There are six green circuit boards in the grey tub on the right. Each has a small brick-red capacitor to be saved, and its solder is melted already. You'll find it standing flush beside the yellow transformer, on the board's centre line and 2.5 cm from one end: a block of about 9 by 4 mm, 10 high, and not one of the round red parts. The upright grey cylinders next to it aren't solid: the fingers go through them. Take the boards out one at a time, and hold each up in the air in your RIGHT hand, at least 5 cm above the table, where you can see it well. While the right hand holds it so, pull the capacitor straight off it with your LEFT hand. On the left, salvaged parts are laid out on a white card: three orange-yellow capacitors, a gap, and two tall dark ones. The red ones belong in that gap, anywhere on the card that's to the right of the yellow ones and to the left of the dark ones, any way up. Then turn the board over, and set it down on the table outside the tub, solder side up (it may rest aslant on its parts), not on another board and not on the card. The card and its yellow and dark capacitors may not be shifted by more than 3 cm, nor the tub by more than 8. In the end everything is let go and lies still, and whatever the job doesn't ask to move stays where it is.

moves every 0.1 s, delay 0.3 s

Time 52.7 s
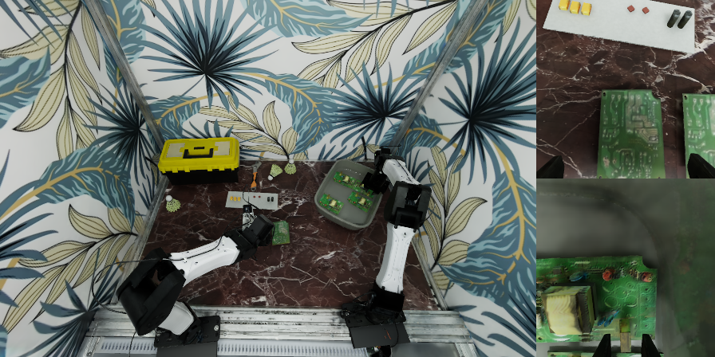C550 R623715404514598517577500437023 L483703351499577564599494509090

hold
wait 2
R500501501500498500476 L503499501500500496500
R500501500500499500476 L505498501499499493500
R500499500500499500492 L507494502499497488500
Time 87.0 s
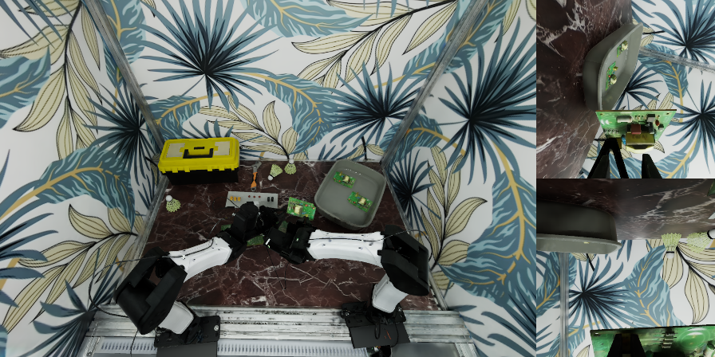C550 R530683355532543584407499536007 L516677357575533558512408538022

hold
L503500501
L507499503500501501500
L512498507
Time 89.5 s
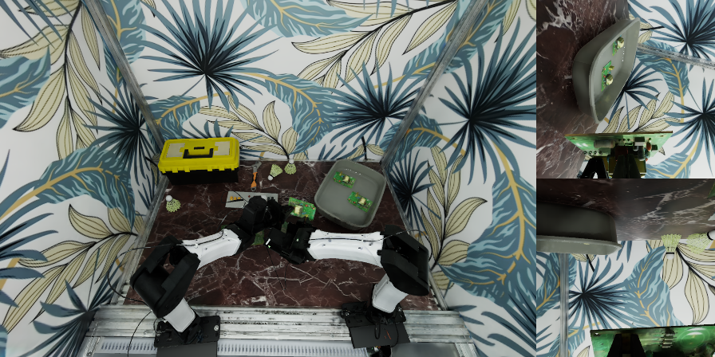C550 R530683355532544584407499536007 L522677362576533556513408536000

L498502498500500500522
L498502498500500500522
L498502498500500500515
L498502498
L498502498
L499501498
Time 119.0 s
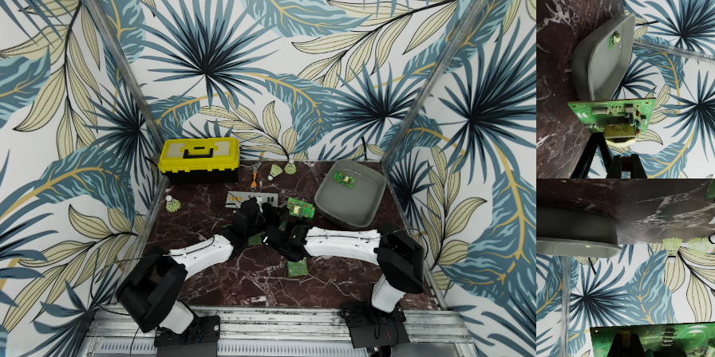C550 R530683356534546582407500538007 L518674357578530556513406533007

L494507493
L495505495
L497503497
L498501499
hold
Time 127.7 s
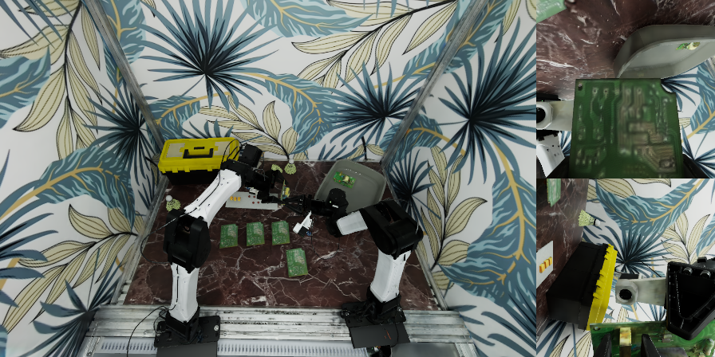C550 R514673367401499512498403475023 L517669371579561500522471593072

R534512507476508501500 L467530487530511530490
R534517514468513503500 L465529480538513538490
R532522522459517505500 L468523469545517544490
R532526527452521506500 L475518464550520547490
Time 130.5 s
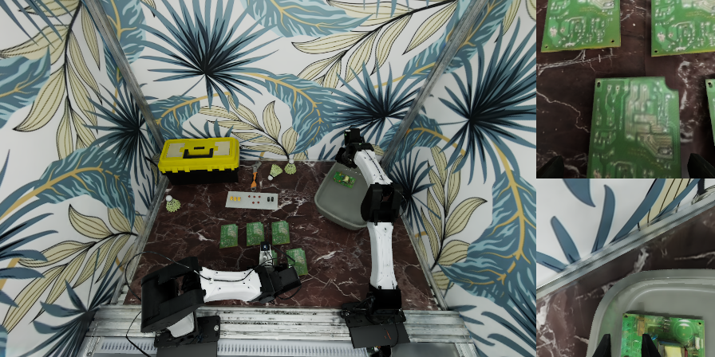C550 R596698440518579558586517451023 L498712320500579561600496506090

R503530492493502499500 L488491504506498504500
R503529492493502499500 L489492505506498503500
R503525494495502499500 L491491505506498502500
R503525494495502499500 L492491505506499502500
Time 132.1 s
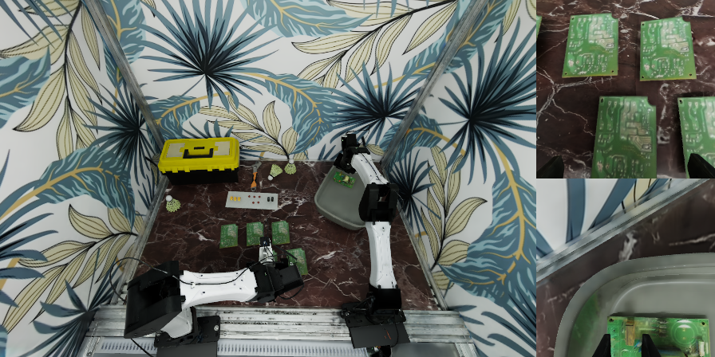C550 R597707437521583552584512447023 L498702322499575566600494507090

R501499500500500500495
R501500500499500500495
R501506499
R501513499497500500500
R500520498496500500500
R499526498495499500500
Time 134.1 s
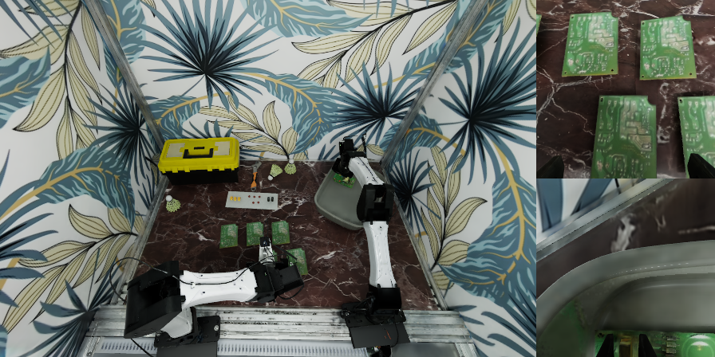C550 R598716437521585549584510446019 L498702321500575566600494507090

R499495500501500500492 L512492507498505490500
R499481497502500500492 L515485513497505484500
R499468494503500501492 L517480518496505480500
R499450490504497498492 L518476523495506476460
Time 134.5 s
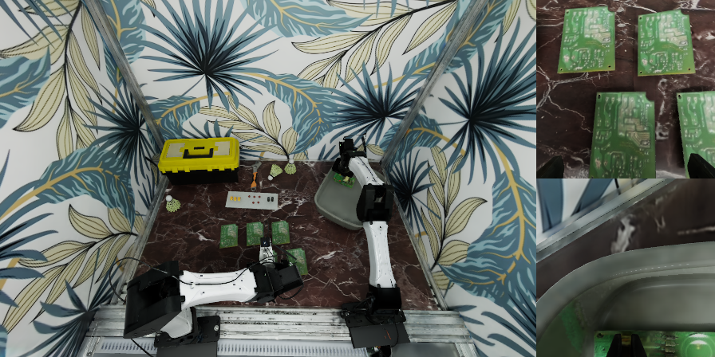C550 R598716437521585548583510446008 L498703321502577564600493505090

R500435488505495496492 L520473524494507474460
R496429484503489491493 L522469527494508471460
R494428481502484486493 L524466528495509468470
R488443469495476480493 L525461531496508466481
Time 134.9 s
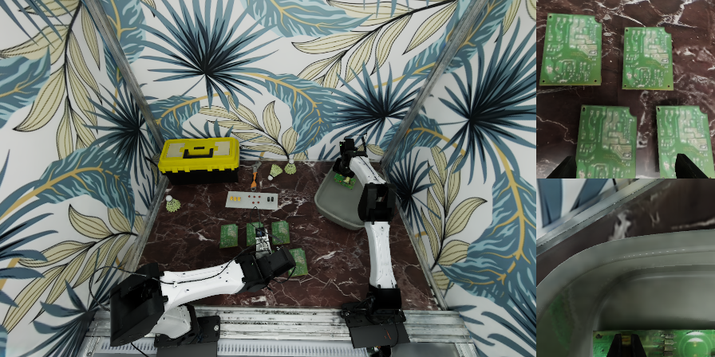C550 R598714435521585547584509447008 L500698327517578560597475506062

R479460458489470475493 L525456533496508464495
R470471447483462470493 L525452535497508463500
R467475441480457467493 L526446538499507462500
R466472435479451465493 L526444539500507463500
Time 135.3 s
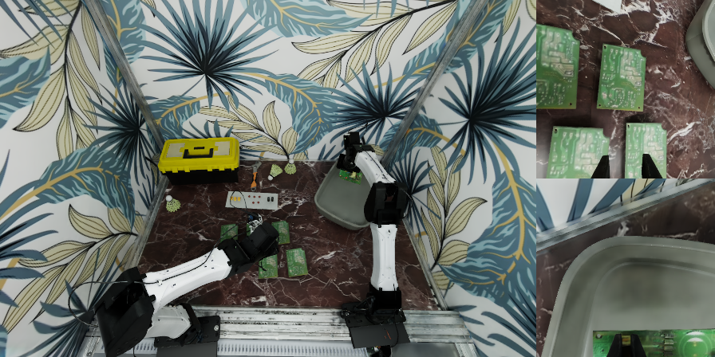C550 R597698429523584549592498461007 L502692336538576553586450510023

R467468431479448465493 L524447539500506464500
R466467427479444464493 L521452537500505467500
R465468425478442464493 L519454535501505470500
R464471423478440464493 L517457532502504473500
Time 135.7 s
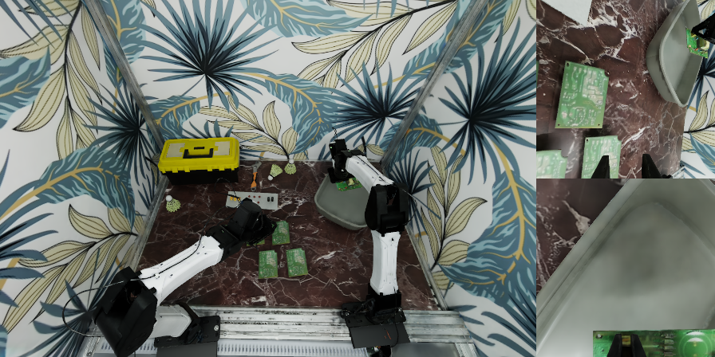C550 R585696411527588539594467509007 L505682348559564549567427515023

R465474422478440464493 L514459531503504476500
R467476422480441464493 L511466526504503481500
R469476424481443465493 L508472522504502486500
R472478428484446467493 L508476516505502490500
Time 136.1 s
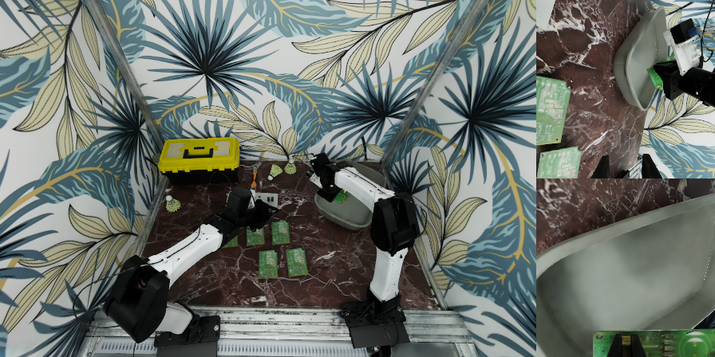C550 R568690390532587537556451566007 L507675357573551545547414521023

R475480432487449468493 L507478512506502492500
R479483439490454470493 L508480509507503494500
R482484445492458473493 L509482507507503495500
R486486455495466477493 L516486501506505496500
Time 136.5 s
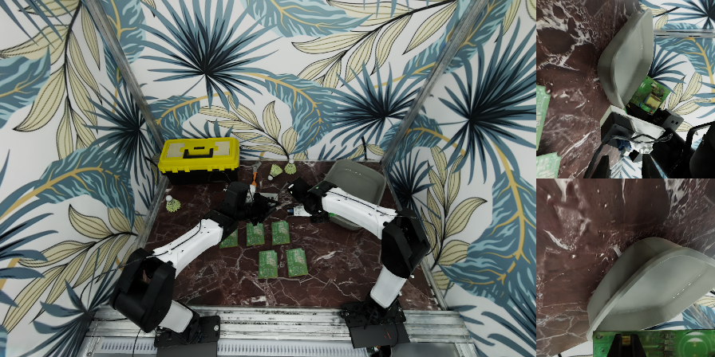C550 R550687367533585542491459591007 L508673361577545544539411524023

R491487462497472481493 L523488496505507496500
R497487474499481486493 L530491489505510496500
R502487483500488490493 L536493484504511496500
R507487491501493493493 L537494483504512496500
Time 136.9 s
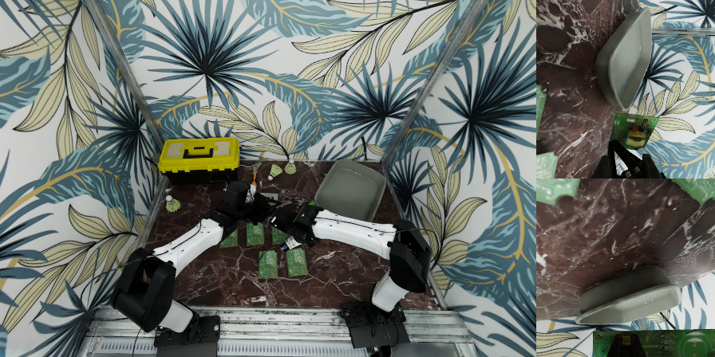C550 R537687349531582549445474579007 L509672361578545543538411523023

R510487495501496494493 L537495483504511496500
R510488496502497495493 L532494487504510496500
R511488496502498496493 L528491490504508496500
R510488496502498496493 L520488498505506495500
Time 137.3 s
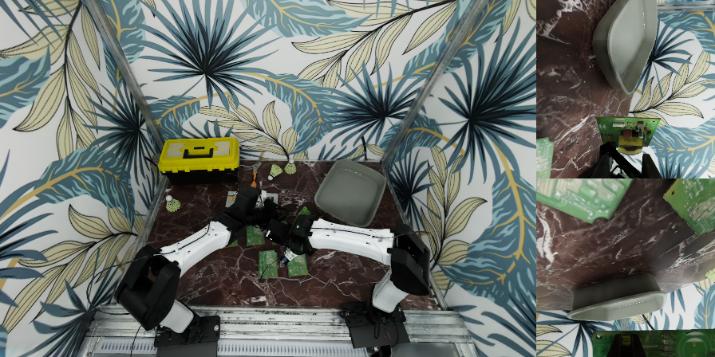C550 R534687344530581551434479572007 L517675354582546535541411521023

R510488496502498496493 L514485503505504495500
R508489497502498496493 L510484506506503495500
R506494498501499497493 L510484507506502495500
R504498499 L510484506506502495500
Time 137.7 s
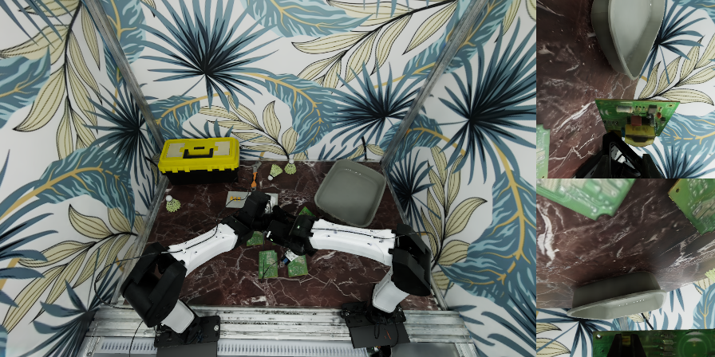C550 R534686343530580552433479571007 L524678347584548527543412520023

L509484507506502495500
L508486505505502495500
L506490503504502496500
L503495501502501498500
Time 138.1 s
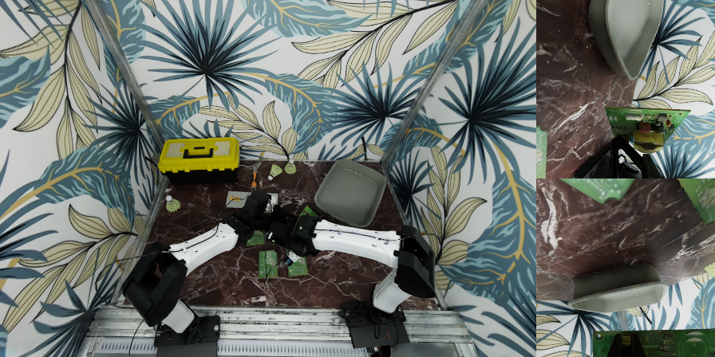C550 R536684343532578553432480570007 L525677348584546528543412519023

L501498501
hold
hold
hold
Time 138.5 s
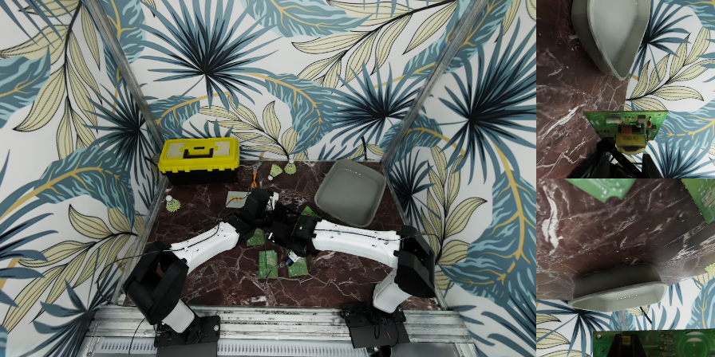C550 R536684343532578553431481570007 L527674349586542528540409515023

hold
L502503500
L505504501
L510506502499501501500
L513507503
L513506505499501501500
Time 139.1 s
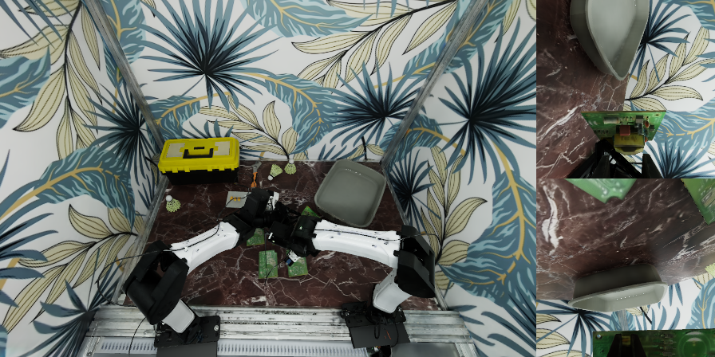C550 R536684343532578553431481570007 L527674349586542528539409515023

L512507507
L509505508
L507504506499500501500
L504503504
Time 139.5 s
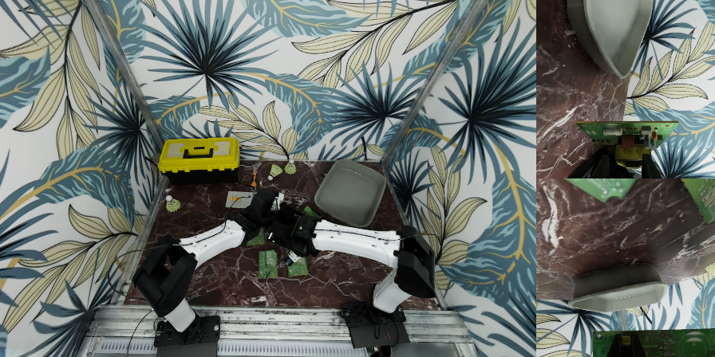C550 R536684343532578553431481570007 L531676350587543525540410515023

L502501502
L500502500
L499503499
L499503499
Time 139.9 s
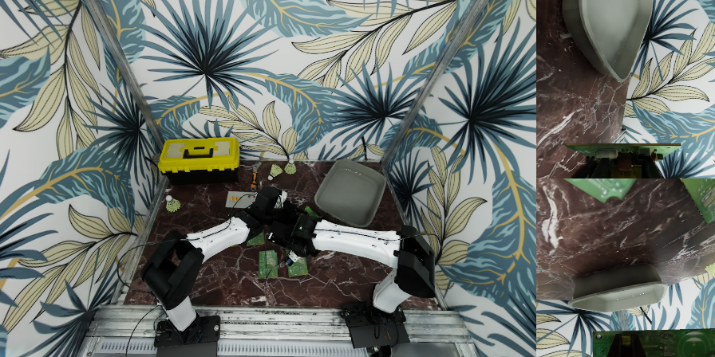C550 R536684343532578553431481570007 L534677352587543525541410515023

L499503499
L499503499
L499503499
L499503499
L499503499
L499503499
L500502499
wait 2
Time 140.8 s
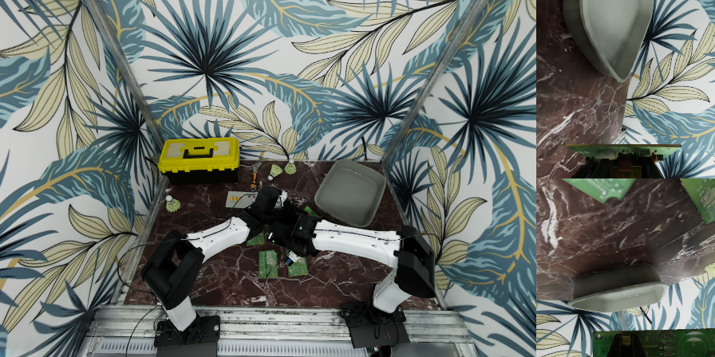C550 R536684343532578553431480570007 L534677352587543525541410515023

hold
L500501499500500500478
L500500500500500500478
L498499499500500500493
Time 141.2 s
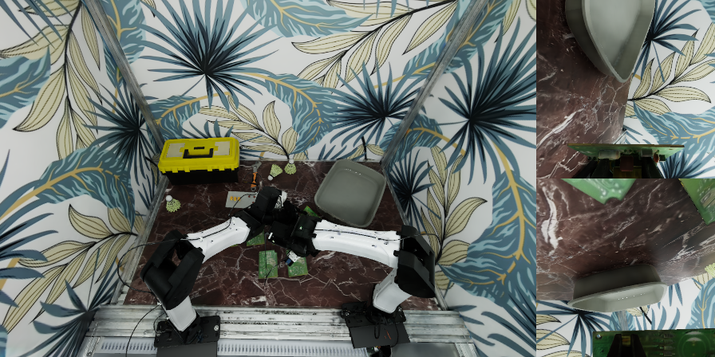C550 R536684343532578553431480570007 L534677352586544525541410515023

L496498497500499499494
L491496494501499499494
L486493491501499499494
L482491489501498499494
R501499502 L480489489501498499494
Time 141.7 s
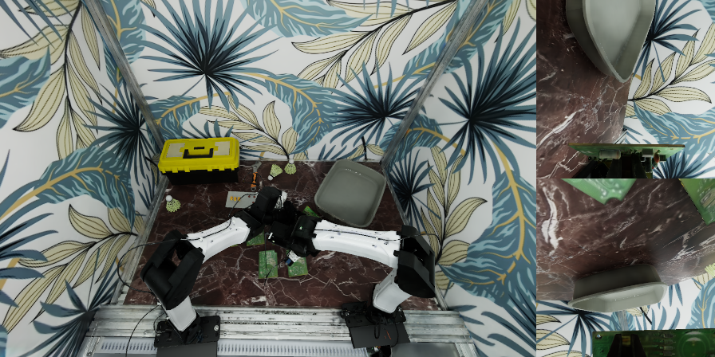C550 R536684343532578553432481570007 L534677352586544525541410515006

R501499502 L482489491502498498494
R501499502 L485489493502498498494
R501499502 L488492497502498498494
R501499502 L491492500
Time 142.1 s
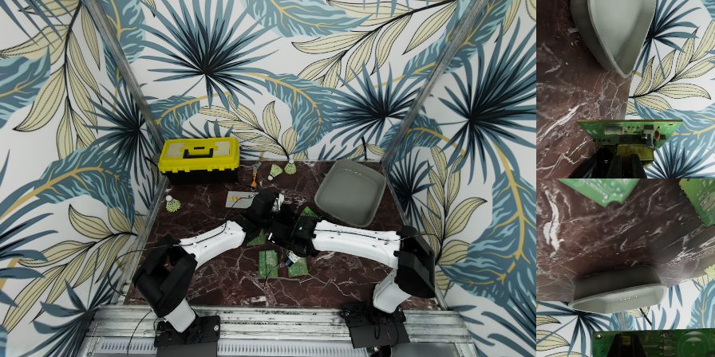C550 R536684342532579553431481570007 L531676348586544525541410515006

L492493501
L493493502
L493492502
L493492502
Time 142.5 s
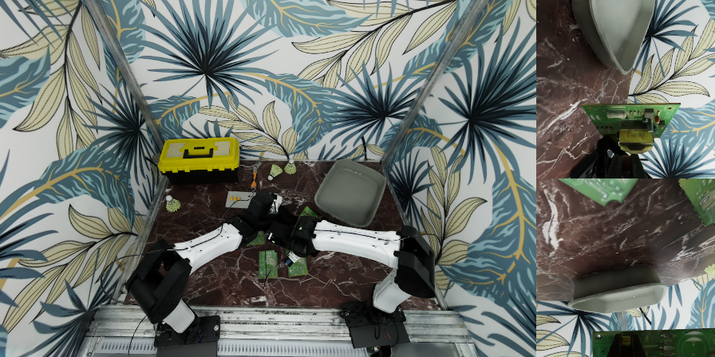C550 R536684342532579553431480570007 L529676346586544525541410515006

L494492502
L497494501
L499497501
hold
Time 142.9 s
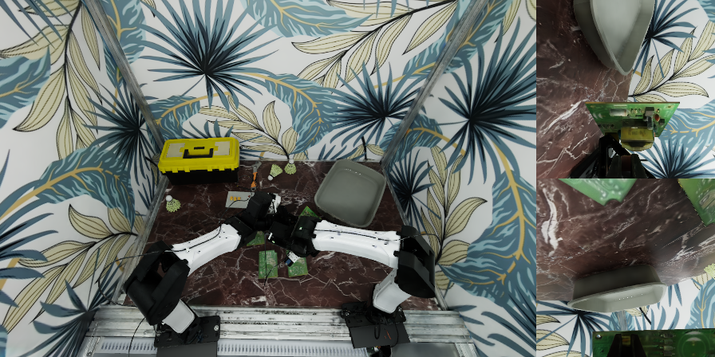C550 R536684343532578553431480570007 L528675347586543526541410515006

hold
hold
hold
hold
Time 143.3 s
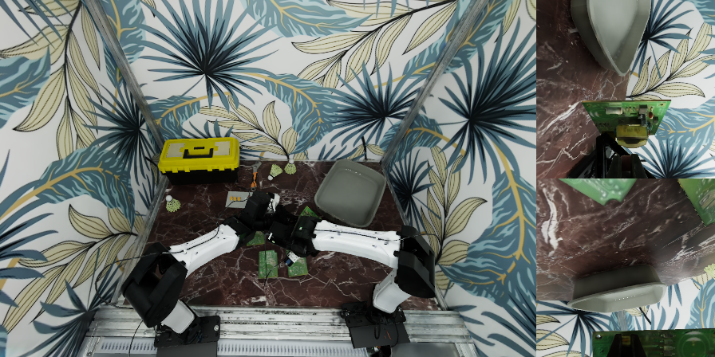C550 R536684343532578553431480570007 L527674347587542527540409515006

hold
R502499500 L489512504499501507494
R504497500499499499493 L479523508498501513494
R508494500 L460534525498498520494
R512493500 L449538539499495525494
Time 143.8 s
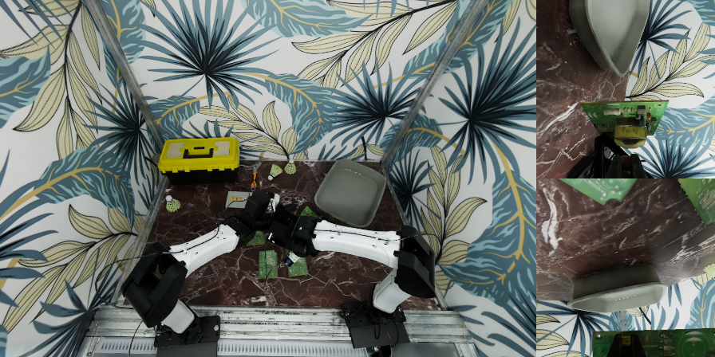C550 R536684343532578553431480570007 L527674347587542527539409514006

R515492499 L439544554500491530494
R517494498 L433553559499489534494
R513497497495500501493 L432560557498488537494
R508500497493500504493 L432562554497488539494
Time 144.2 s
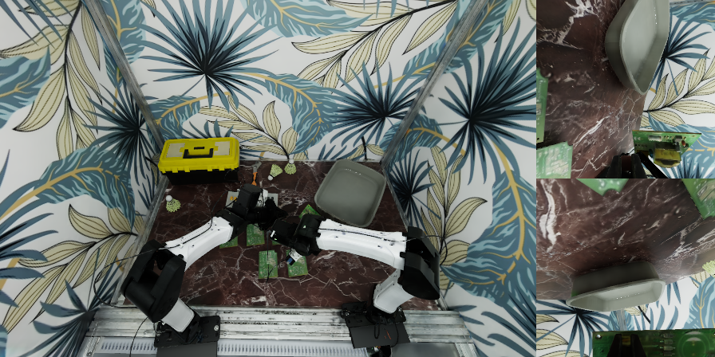C550 R537681343530579554431479569007 L514680358577554534552416517007

R497503497490500512493 L436560550496488538494
R486506497488500518493 L438557548496488536494
R473506500487498527493 L445552543496490531494
R463505502486496533493 L451550538496491527494
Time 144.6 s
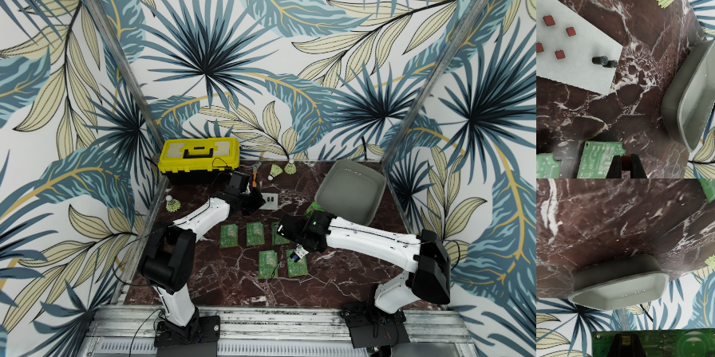C550 R541678344528580553432478570007 L493694379550574545572435527007

R454499506489493541493 L465543526496494520494
R448495508491489546493 L477538517496497515494
R446489510496484550493 L487529506495499510494
R442482513502479553493 L492522501496500507494
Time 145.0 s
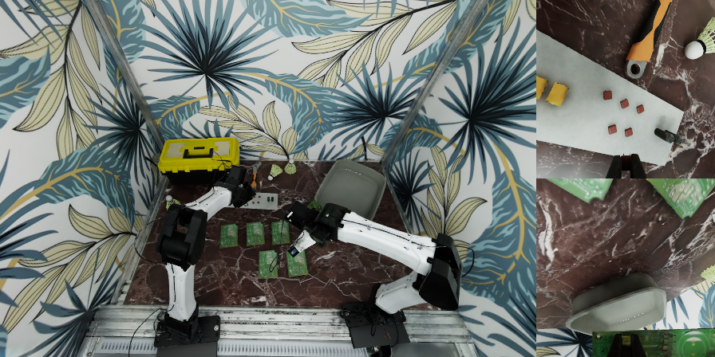C550 R538678346509589545440469574007 L478708395524584549582456536007

R441475513510474554493 L495515499496501505494
R440467514517469555493 L495513498496501505494
R443462512525465553493 L496513498496501504514
R446456511531463551493 L496513498496501504512
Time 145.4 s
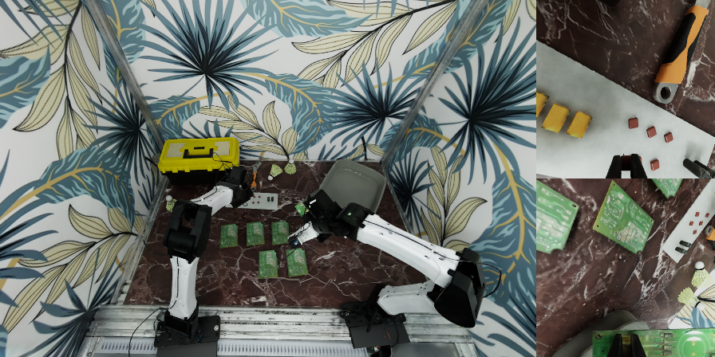C550 R531677349468585541452448571007 L474714398516586549584462539007

R450455506537461546493 L496513495495501504509
R454454502541460542493 L495513491493501504500
R459463499541461536493 L498503475486499500500
R464471496540462531493 L501493462480497497500
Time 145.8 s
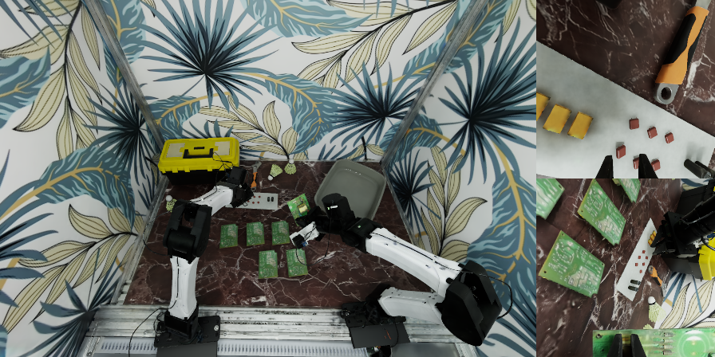C550 R523676352428557540466421551007 L474714398516586549584463539018

R469477494538463526493 L511467450474493488540
R473480492536465522493 L521441443471490481540
R476480492534468519493 L533417443471487474540
R477479495532471517493 L542409443470486469534
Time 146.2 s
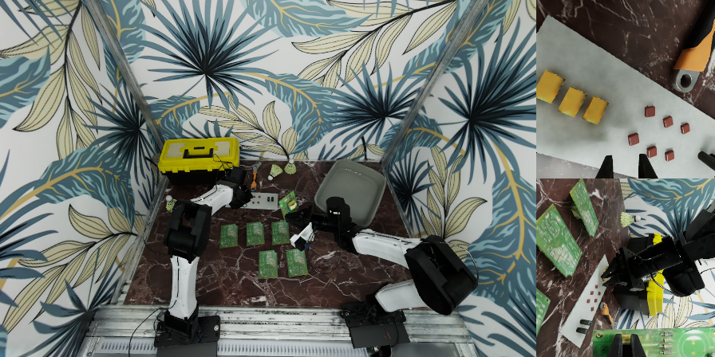C550 R514677355407525526480404520007 L473716393515591539584468544027

R481480497528475515493 L545418441466485467524
R485486496524479512493 L548430438462486466508
R490490495517484508493 L547440440462488468500
R493493495513488506493 L544442444465490470500
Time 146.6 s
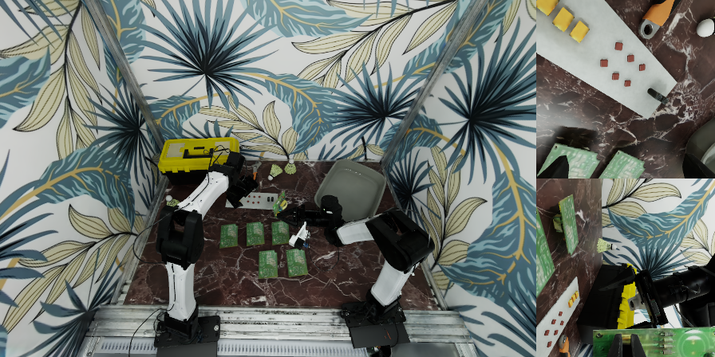C550 R507678356400508506492401493007 L481691383534591524568458560086

R496495494509491504493 L536449452472492476500
R498497494506493503493 L529454459478494480500
R499499494504494502493 L519466468485497487500
R499499494504494502493 L512476476490499492500
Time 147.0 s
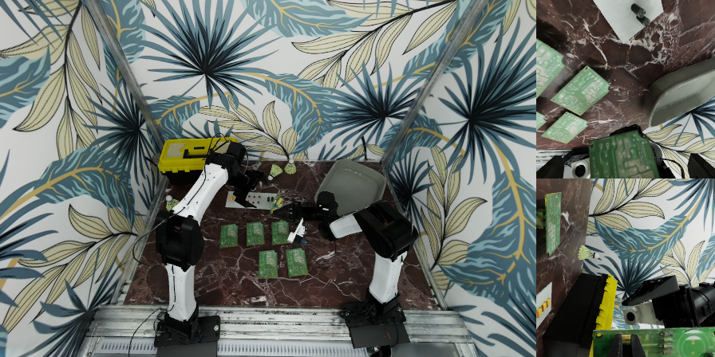C550 R504676357400501496500402480007 L495674372559581505548460579090

R499499495504494502493 L507484482493500495500
R499499495504495502493 L505488485494500497500
R500499496503496502493 L505489485495501497500
R500499496502497501493 L504489486495501497500
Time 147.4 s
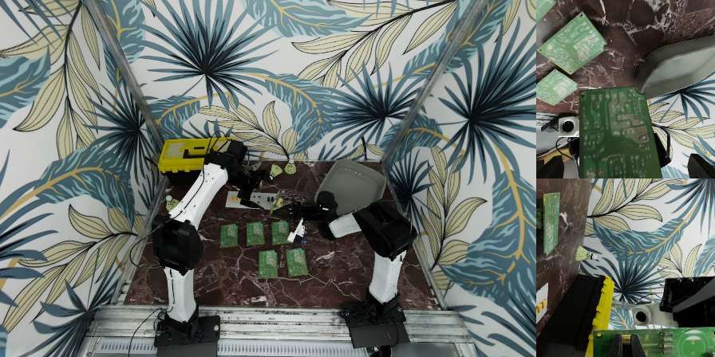C550 R504676357400501494501403478007 L500667366567574500540464585090

R500499498 L504489486496501497500
L504490488497501498500
L503492492
L501496496
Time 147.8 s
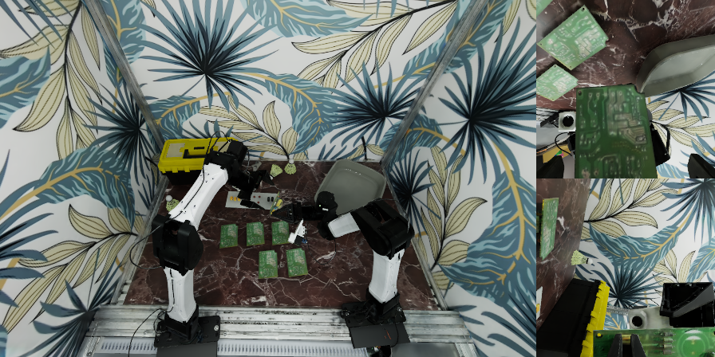C550 R504675355401499490503403475007 L500666365568573498539466586090

hold
hold
L499501501
L499501502
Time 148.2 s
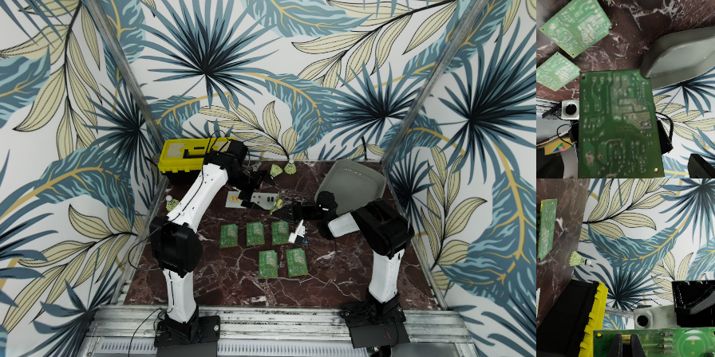C550 R504675355401499489504403474007 L501663362570572496539467586090

L499501502
L499501502
hold
L500502501
hold
L500502501
L504505499498501500500
L507508497497502499500
L513515496494503499500
L519522494492505499500
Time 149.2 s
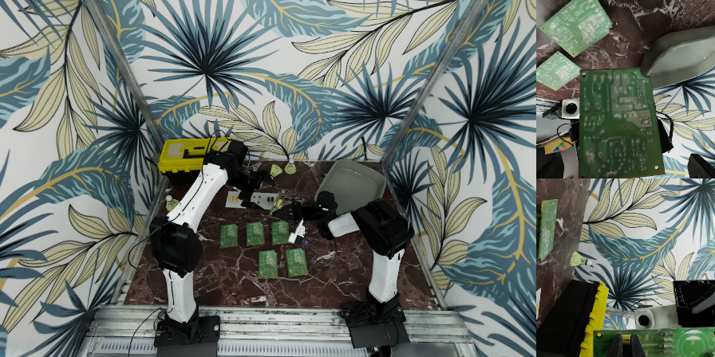C550 R504675355401499489504403475007 L501663362570572496539467586090

L520526496491505500500
L518526498492504500500
L511518500495502500500
L506511500496501500500
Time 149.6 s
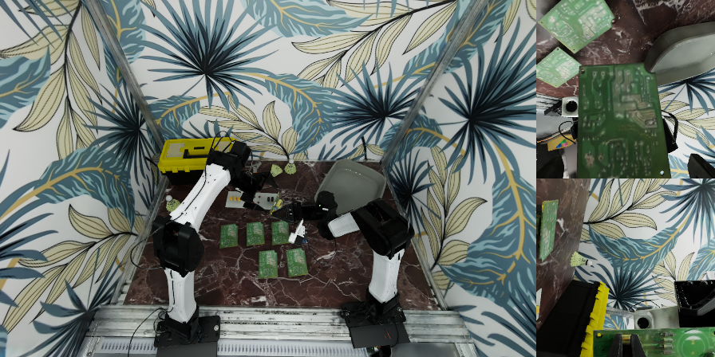C550 R504675355401499489503403475007 L504665360570571492542469586090

L504508501
L504508501
L503509500
L503510500497501500500
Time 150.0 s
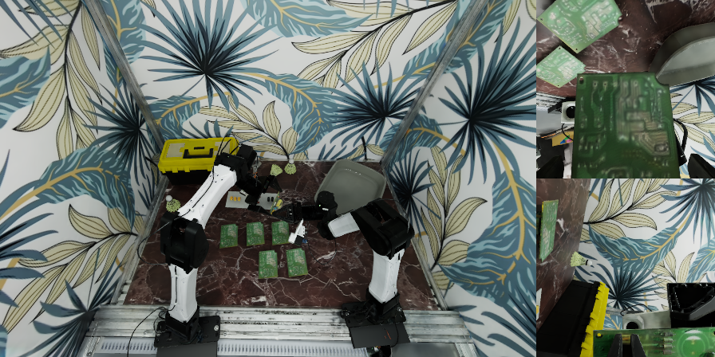C550 R504675355401499489503403475007 L507668360570571488543472586090

L503509499
L502506499
L501502499
hold
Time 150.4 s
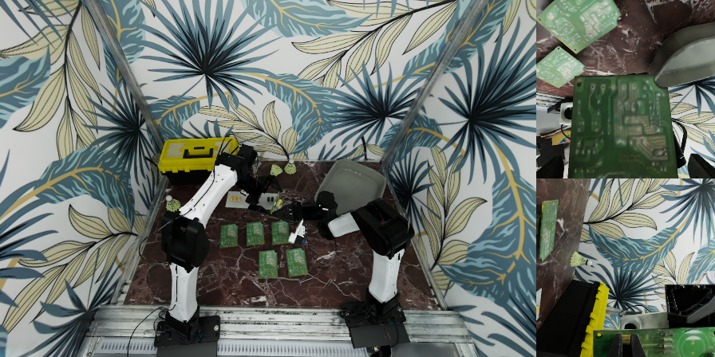C550 R504675355401499489503403475007 L507669360570571487544473586090

hold
hold
L500502500
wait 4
L499501500500500500460
L499501500500500500460
L500501500500500500460
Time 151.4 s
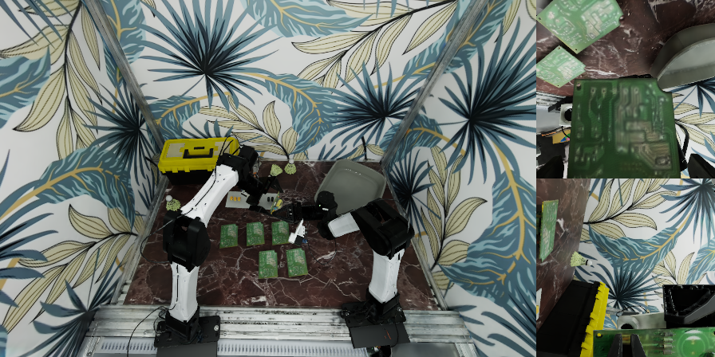C550 R504675355401499489503403475007 L508670360570570486544474586090

L500500500500500500460
L500500500500500500460
R501499498500499501514 L500500499
R503498497500498501509 L499500499
